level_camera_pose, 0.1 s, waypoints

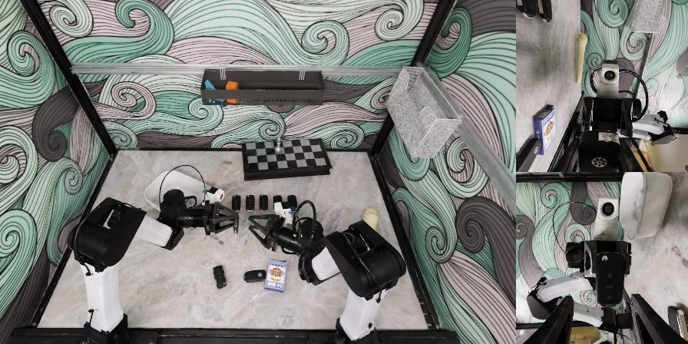R -12 735 422, -90 1 43, 0 100 -2, 51. L -68 745 446, 100 3 -1, 3 -100 6, 33. Camera 887, 0 76 65, 100 0 0
R497684356410501543500600498051 L483686362600503499503400506033

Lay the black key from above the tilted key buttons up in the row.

R497684355409501542500600497052 L483684363600501501501400502000
